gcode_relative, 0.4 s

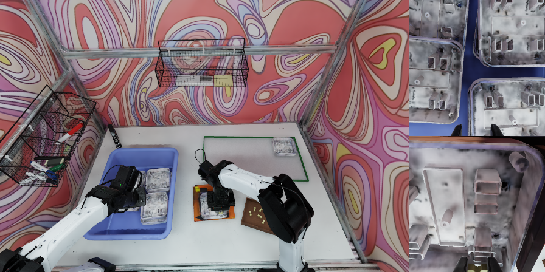R 234 -90 45, -14 0 -99, 6 -100 0, 16. L 267 229 102, 43 -3 -90, 9 -99 7, 24. Camera -100 -44 873, 66 1 -75, -1 -100 -3

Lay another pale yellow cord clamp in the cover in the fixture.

T1 G91 G1 X0.2 Y0.0 Z-0.2 A0.1 B-0.1 C0.0 S11.4
T2 G91 G1 X-0.1 Y-0.8 Z-0.2 A-0.1 B0.0 C-0.2 S23.8
